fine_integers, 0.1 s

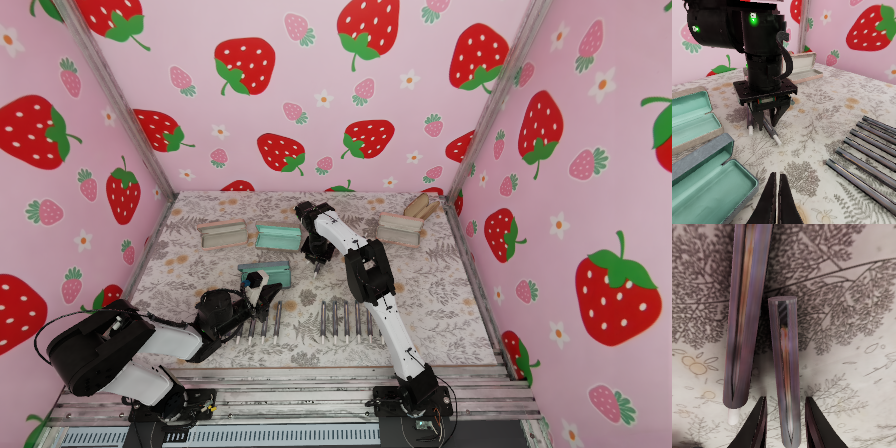R 420 -54 17, 1 1 -100, -34 -94 -1, 29. L 269 60 117, 67 -72 -18, -73 -69 1, 3. Camera -148 -78 893, 65 -3 -76, -2 -100 3
41985,-5376,1739,-30825,5475,-135,2862,26932,6024,11665,19158,-8168,15883,295

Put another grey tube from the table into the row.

41596,-5546,1164,-30968,5259,104,2892,26928,6018,11665,19149,-8180,15876,332
